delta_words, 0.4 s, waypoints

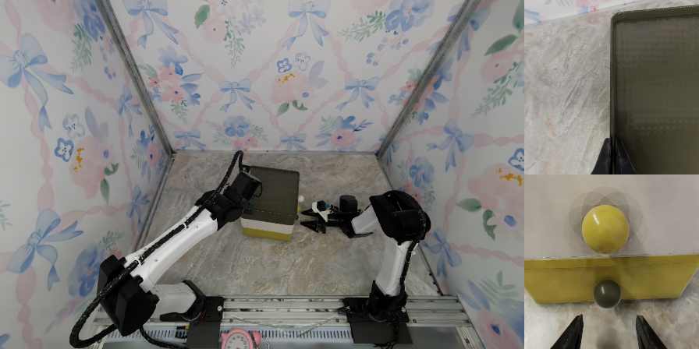R 189 822 439, -95 24 19, 19 1 98, 47. L -63 636 419, 3 73 68, 98 10 -15, 5. Camera 859, 1 77 64, 100 -1 0

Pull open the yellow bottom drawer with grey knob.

R right 1 down 3 tipnear 1 open 1 L down 2 near 1 tipaway 0 close 5
